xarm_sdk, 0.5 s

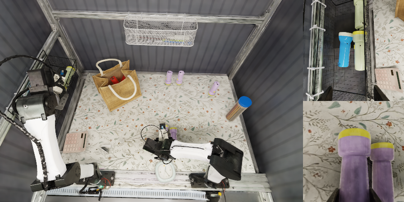R 203 -67 60, 62 -9 -78, 3 -99 14, 36. L 263 424 407, 54 49 -69, -2 -81 -59, 53. Camera -98 6 968, 53 1 -85, 2 -100 0
right.set_servo_cartesian([202.9, -66.6, 60.5, 169.6, -37.8, 8.2])
right.set_gripper_position(339)
left.set_servo_cartesian([262.5, 424.2, 407.4, -139.7, -25.0, -21.2])
left.set_gripper_position(493)

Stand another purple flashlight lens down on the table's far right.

right.set_servo_cartesian([224.7, -90.9, 127.4, 160.7, -30.7, 20.9])
right.set_gripper_position(0)
left.set_servo_cartesian([262.4, 424.3, 407.4, -139.7, -25.0, -21.1])
left.set_gripper_position(498)
